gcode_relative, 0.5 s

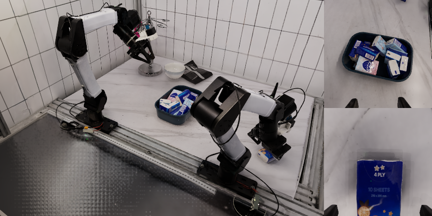R 179 -397 46, 30 -17 -94, -49 -87 0, 88. L 246 170 246, 13 -75 -65, -98 -18 0, 44. Camera -589 -391 718, 69 41 -59, 52 -86 1

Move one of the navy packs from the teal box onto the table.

T1 G91 G1 X16.4 Y56.9 Z31.2 A-0.3 B-1.0 C13.7 S89.4
T2 G91 G1 X0.0 Y0.0 Z0.0 A0.0 B0.0 C0.0 S44.7
